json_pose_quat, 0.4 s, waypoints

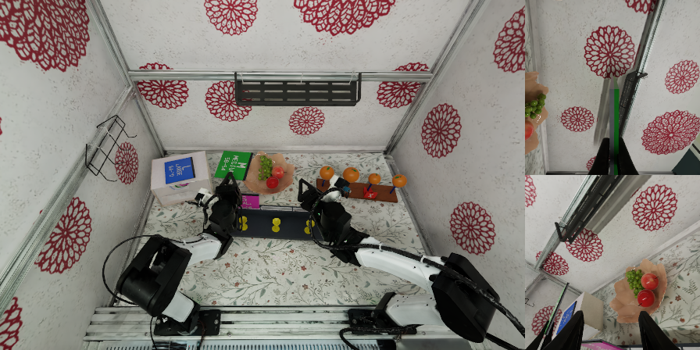R 357 -78 255, 96 26 -7, 13 -67 -73, 51. L 404 182 244, 99 3 10, -11 19 98, 6. Camera -115 75 894, 63 -1 -78, 0 -100 0
{"right": {"position": [0.357, -0.078, 0.255], "rotation": [0.354, -0.703, 0.203, -0.583], "gripper": 0.051}, "left": {"position": [0.404, 0.182, 0.244], "rotation": [0.565, 0.418, 0.524, 0.482], "gripper": 0.006}}

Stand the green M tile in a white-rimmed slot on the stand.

{"right": {"position": [0.343, 0.003, 0.299], "rotation": [0.489, -0.645, 0.261, -0.526], "gripper": 0.046}, "left": {"position": [0.397, 0.101, 0.279], "rotation": [0.678, 0.392, 0.473, 0.405], "gripper": 0.000}}
